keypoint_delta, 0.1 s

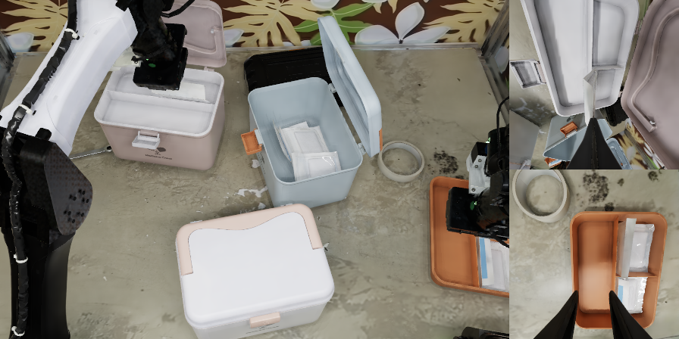R 357 714 353, 6 96 29, 98 0 -18, 43. L -131 578 551, 11 94 32, 13 -33 93, 2. Camera 789, 0 84 54, 100 0 0

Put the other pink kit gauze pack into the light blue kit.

R500500500496500501504500500 L503458487503487523504488533
